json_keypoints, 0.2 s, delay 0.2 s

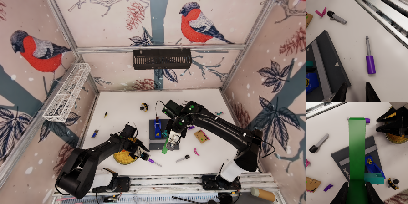R 199 -31 214, 3 22 -98, 38 90 22, 24. L 156 110 62, -9 -70 -71, -78 49 -39, 28. Camera -119 63 883, 64 0 -77, -2 -100 -1
{"right": {"points": [194.8, -57.8, 331.1, 190.6, -51.2, 209.3, 207.1, -11.7, 218.8]}, "left": {"points": [166.5, 194.6, 147.0, 137.0, 122.2, 52.8, 174.9, 98.6, 71.5]}}

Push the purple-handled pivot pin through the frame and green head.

{"right": {"points": [194.7, -57.9, 331.1, 195.1, -40.5, 211.9, 202.6, -22.4, 216.3]}, "left": {"points": [172.1, 188.5, 141.8, 125.7, 125.6, 47.7, 167.7, 103.4, 54.0]}}
